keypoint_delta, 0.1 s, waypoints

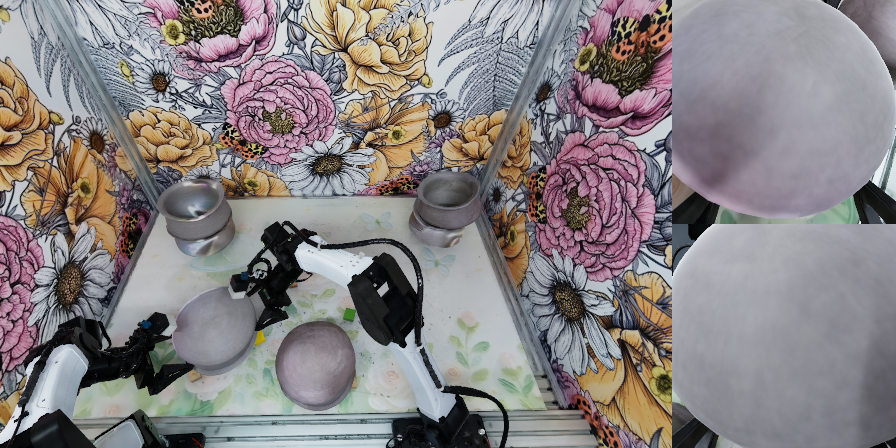R -200 752 381, -65 62 -44, -52 5 85, 93. L -342 744 281, 67 60 43, 57 -5 -82, 93. Camera 862, 0 75 66, 100 0 0

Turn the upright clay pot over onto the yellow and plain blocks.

R482499485505480486491482476 L500520502508481509516481503
